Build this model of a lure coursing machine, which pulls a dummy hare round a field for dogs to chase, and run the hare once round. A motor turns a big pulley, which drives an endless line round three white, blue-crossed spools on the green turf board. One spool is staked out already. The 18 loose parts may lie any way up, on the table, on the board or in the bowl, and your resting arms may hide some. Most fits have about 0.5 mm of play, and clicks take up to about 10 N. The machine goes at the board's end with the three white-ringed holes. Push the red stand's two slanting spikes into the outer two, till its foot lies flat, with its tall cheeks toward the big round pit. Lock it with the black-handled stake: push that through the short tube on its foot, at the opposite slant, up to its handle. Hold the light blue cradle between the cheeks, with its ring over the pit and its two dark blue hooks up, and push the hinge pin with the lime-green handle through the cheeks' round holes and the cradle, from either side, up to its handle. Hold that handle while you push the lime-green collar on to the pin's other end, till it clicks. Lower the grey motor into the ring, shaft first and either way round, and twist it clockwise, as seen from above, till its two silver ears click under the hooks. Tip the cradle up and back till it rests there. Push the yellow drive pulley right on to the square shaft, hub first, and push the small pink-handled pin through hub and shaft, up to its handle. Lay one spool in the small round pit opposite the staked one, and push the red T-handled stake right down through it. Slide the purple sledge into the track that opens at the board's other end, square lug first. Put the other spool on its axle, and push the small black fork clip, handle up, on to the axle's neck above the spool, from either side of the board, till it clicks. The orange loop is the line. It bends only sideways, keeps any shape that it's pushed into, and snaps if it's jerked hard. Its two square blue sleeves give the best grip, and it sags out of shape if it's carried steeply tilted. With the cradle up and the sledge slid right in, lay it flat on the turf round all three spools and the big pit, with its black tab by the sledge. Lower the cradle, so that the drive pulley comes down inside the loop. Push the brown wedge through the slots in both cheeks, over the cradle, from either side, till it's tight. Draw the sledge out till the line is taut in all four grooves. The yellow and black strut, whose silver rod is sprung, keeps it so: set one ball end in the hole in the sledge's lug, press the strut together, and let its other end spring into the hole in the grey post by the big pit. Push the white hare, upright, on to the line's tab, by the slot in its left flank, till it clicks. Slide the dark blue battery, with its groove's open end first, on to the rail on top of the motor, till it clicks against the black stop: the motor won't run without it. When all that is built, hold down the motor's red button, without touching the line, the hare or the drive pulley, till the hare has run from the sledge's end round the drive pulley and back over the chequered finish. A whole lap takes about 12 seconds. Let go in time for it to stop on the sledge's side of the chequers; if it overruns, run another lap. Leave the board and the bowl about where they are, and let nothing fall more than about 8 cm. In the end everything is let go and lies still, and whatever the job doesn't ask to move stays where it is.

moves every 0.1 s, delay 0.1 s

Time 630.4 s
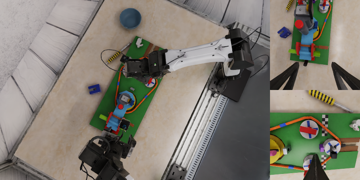C583 R509695296481597517546494588000 L488676227512588545593507463082

L513507507501505493500
L513504507501504494500
L513505507501504493500
L514508506500505493500
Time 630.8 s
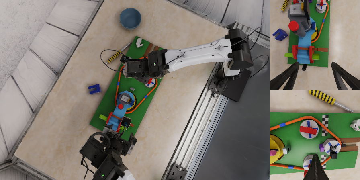C583 R509695296481597516546494588000 L489678229515588545591505460082

L514509505500504492500
L513507504500504493500
L513505503500503493500
L512504502500502493500
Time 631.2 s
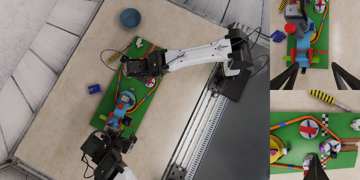C583 R509695296481597516546494588000 L490680230517588544590504457082

L512503501500502493500
L512503501500502493500
L512503501500502493500
L510502500499502494500
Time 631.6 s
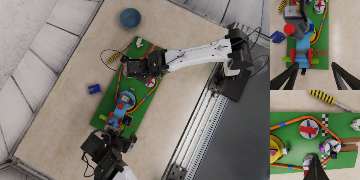C583 R509695296482597517546494588000 L490681231519588545590503457082

L508501499499501496500
L505499499
L502498500
hold
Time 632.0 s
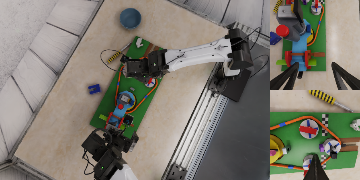C583 R509695296482597517546494588000 L493681231523587544590499456082

hold
L499498500
L499498500
L498498500
L498498500
L499498500
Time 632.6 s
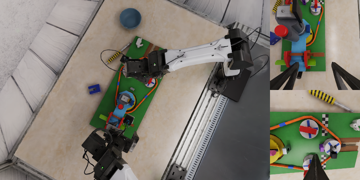C583 R509695296482597517546494588000 L493681231523587544589498455082

L499499500
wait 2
L500504504
L500508507500499501500
L500508507
L500511507
